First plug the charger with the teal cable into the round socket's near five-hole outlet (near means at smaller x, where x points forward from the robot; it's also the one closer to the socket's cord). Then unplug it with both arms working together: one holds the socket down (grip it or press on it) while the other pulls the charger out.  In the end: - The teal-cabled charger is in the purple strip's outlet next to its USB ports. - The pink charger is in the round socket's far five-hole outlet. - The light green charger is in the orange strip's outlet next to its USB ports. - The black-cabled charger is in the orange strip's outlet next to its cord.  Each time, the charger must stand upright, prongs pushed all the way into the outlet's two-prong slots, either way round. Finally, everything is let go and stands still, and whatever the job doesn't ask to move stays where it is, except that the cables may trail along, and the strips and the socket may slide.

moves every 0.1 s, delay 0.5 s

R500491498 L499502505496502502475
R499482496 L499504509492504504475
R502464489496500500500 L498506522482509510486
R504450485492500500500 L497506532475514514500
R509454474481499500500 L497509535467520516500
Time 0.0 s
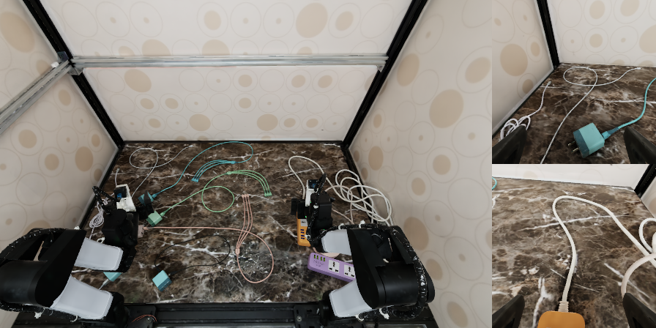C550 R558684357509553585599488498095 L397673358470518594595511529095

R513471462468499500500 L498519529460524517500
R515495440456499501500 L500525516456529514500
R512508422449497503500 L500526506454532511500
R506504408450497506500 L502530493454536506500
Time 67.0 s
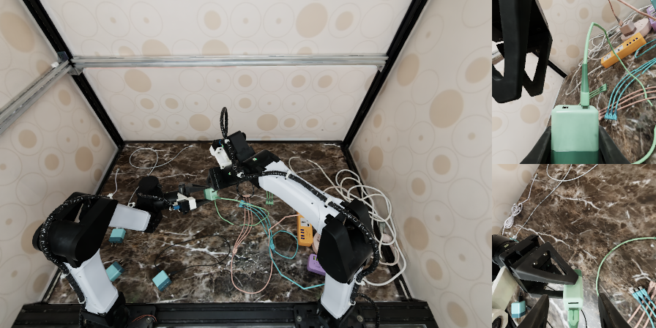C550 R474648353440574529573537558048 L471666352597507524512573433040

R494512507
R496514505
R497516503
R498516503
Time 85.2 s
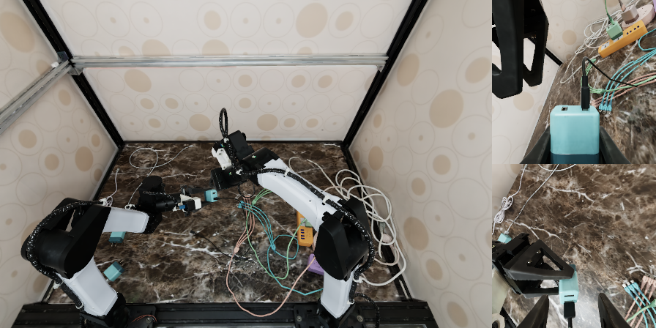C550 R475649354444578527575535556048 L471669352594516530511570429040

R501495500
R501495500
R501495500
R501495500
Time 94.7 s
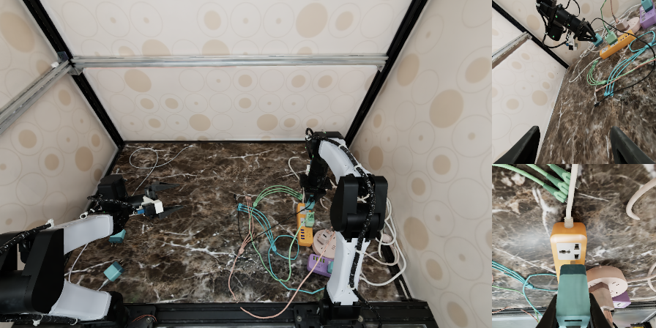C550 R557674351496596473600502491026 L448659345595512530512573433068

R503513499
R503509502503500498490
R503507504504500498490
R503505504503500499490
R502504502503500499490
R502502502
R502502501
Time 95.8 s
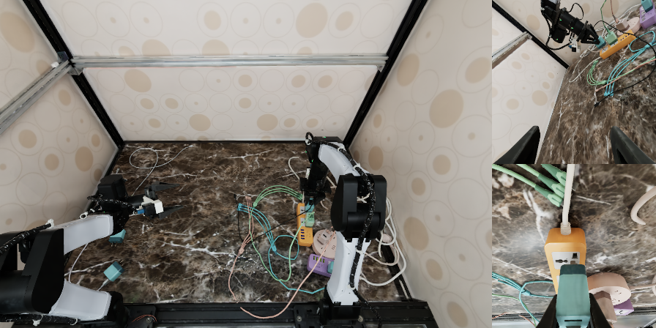C550 R558679351495596473600502491025 L448659345595512530512573433068

R501497501
R500496501
R500496500
R500497500
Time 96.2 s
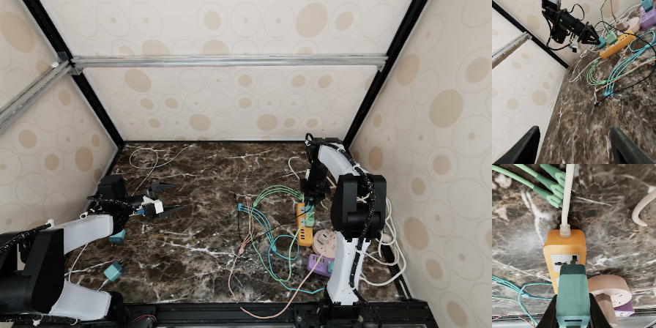C550 R558680351496596473600502491025 L448659345595512530512573433068

hold
hold
hold
hold
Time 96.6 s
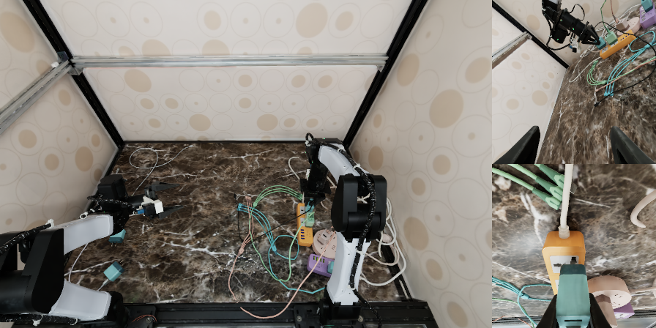C550 R558679351496596474600502491025 L448659345595512530512573433068

R500501499
R500503499498500500490
R500504499
R500504499
R500505498
R500507498497500500490
R501507498497500500490
R500506499
R500506499
R500506499
R501506499
R500506499
R500506499
R500504499
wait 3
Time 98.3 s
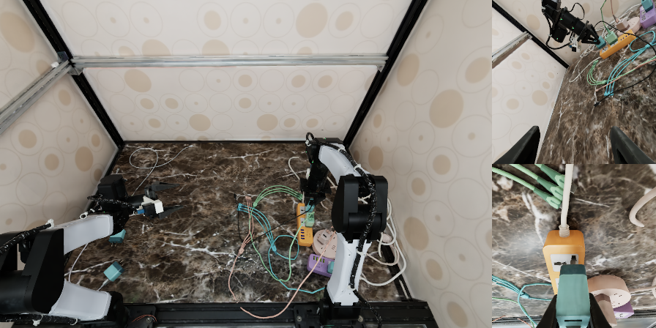C550 R558679351496597474600502491025 L448659345595512530512573433068

hold
R500502500
R500504500501500500490
R500507500
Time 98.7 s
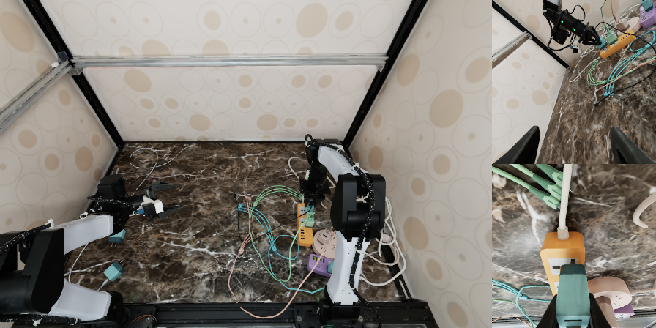C550 R558681351496596472600501491025 L448659345595512530512573433068

R500510500502500500490
R501512501
R501512500
R500513500
R500514500
R500516500
R500517500
R500517500
R500514500
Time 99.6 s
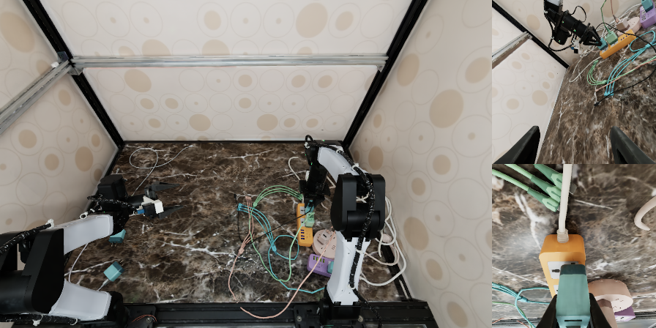C550 R558682351496596473600501491025 L448659346595512530512573433068

R500514500
R500514500
R500514500
R500514500
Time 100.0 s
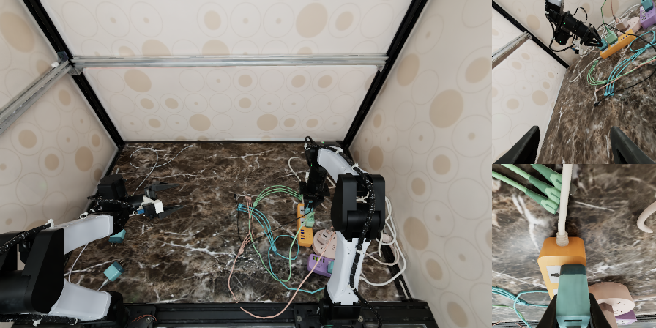C550 R558683351496596474600502491025 L448659346595512530512573433068

R500514500
R500514500
R500514500
R500514500
R500514500
R500514500
R500514500
R500514500
R500514500
R500507500501499500506
R500500500
R500500500501500500524
R500500500501500500523
R500500500501500500514
hold
R500495500
R500490500
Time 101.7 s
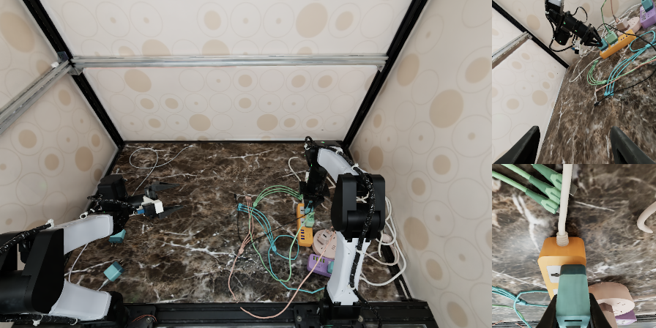C550 R558683351496596474600502491030 L448659346595512530512573433068

R500476501502500500500
R500463502503500500500
R500448504510500500500
R500438502515500500500
R500429502521500500500
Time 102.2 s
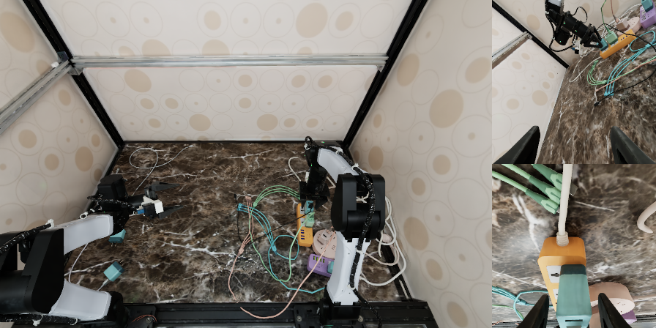C550 R558683350496596473600502491048 L448659346595512530512573433068

R501424507525500500500
R501428516526500500500
R502434522526500500500
R503447528522500500500
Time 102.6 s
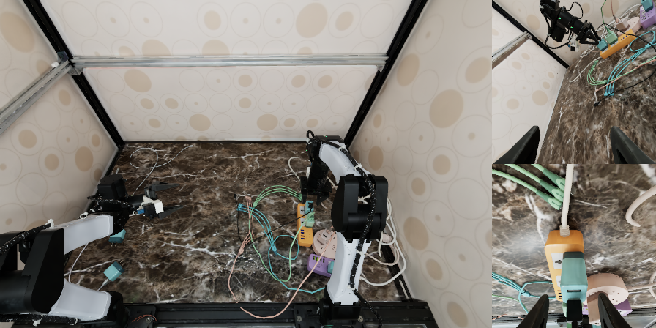C550 R558675351496597476600502491048 L448659346595512530512573433068

R504456531519500500500
R503467526515500500500
R502480522510500500500
R501494514505500500500
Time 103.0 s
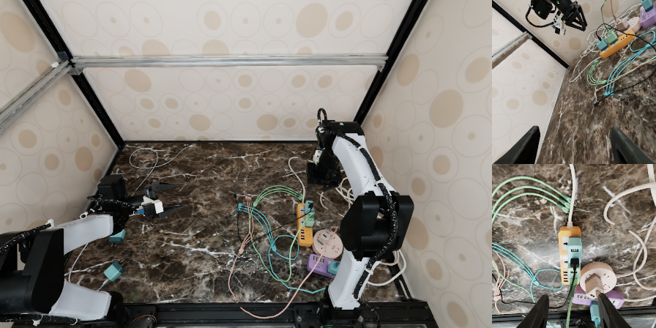C550 R558653353496600499600504492048 L448659346595512530512573433069

R500498511503500500500
R500498509503500500500
R500496509504500499500
R500496509505500499500
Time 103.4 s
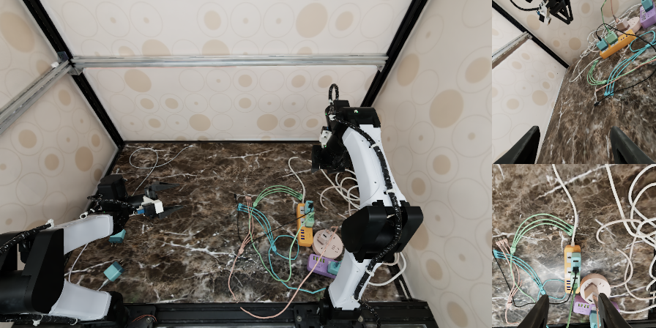C550 R559639359497598517600505492048 L448659346595512530512573433069

R500496510505500500500
R500496510505500500500
R500496508504500500500
R500497507503500500500
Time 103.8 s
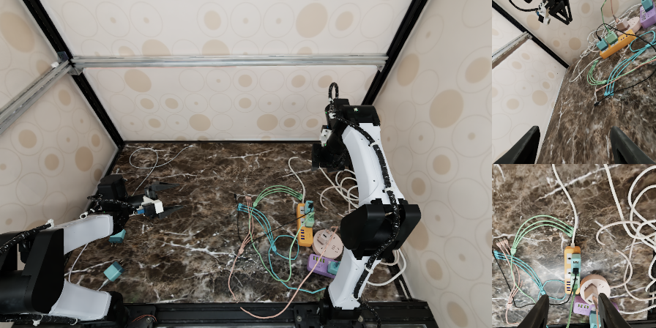C550 R559639360497599517600505492048 L448659346595512530512573433069

R500498504
R500500503
hold
hold
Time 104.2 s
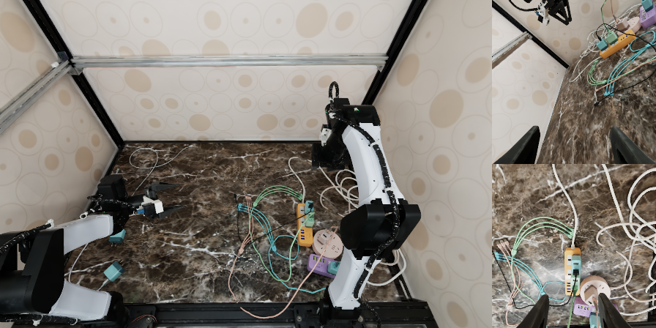C550 R559639361497598518600505493048 L448659346595512530512573433069

hold
hold
hold
hold
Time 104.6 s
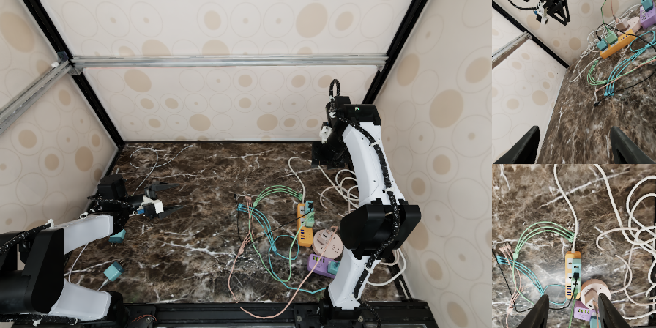C550 R560638362497598521600505493048 L448659346595512530512573433069

hold
hold
hold
hold
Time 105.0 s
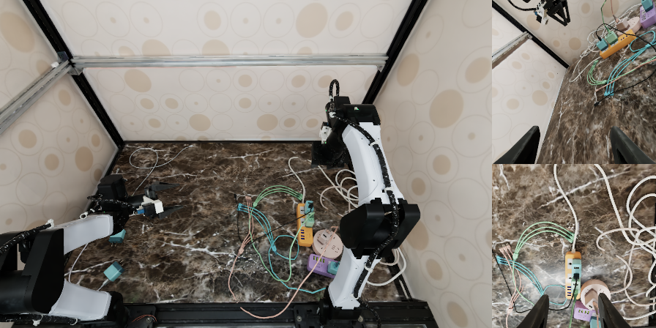C550 R560638362497598520600505493048 L448659346595512530512573433069

hold
hold
hold
hold
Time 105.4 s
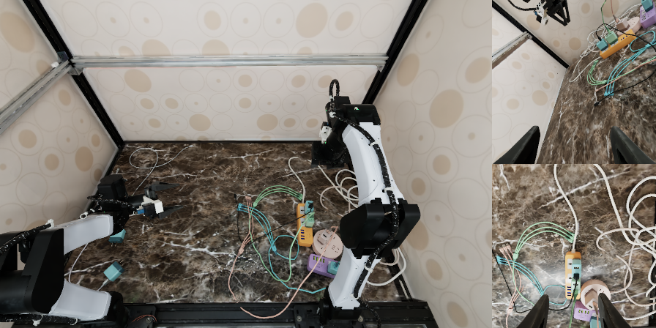C550 R560638362497598520600505493048 L448659346595512530512573433069

hold
hold
hold
hold
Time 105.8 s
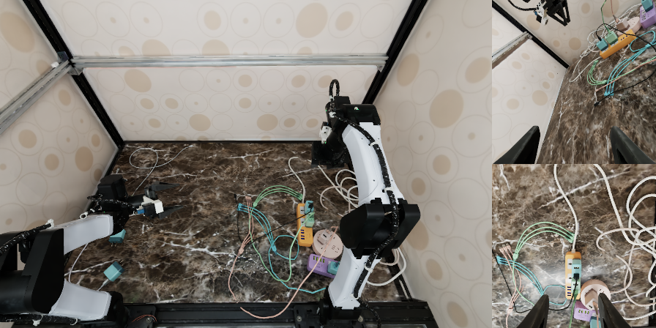C550 R560638362497598520600505493048 L448659346595512530512573433069

done
